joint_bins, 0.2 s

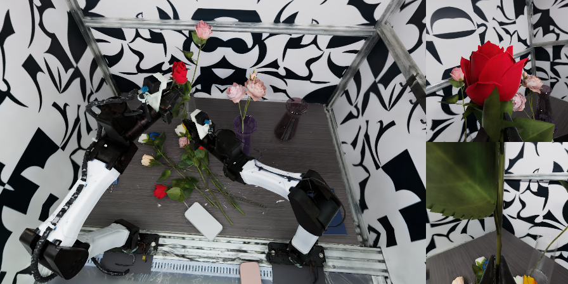R joints 49 101 66 39 -2 -1, 351 116 303, 62 78 7, 78 -62 3, 3. L joints -20 66 72 2 17 10, 340 124 468, 78 -62 11, -59 -78 -20, 11. Camera -121 -2 928, 54 3 -84, 6 -100 1

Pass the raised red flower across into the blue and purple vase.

128 128 128 128 128 128 0 129 125 126 127 129 128 89
